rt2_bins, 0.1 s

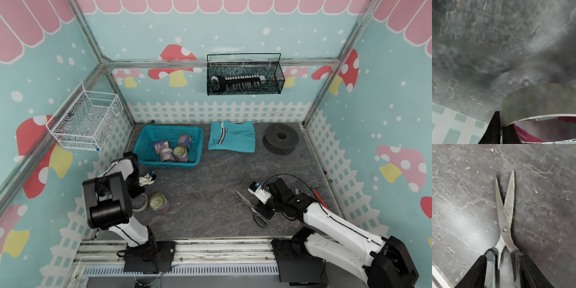R 168 -158 70, 29 38 -88, 74 -67 -5, 35. L 225 428 43, -16 26 -95, -70 -71 -8, 4. Camera -118 42 881, 62 -1 -79, -1 -100 1

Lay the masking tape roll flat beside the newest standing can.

0 128 128 128 127 127 128 158 128 128 125 128 128 129 255
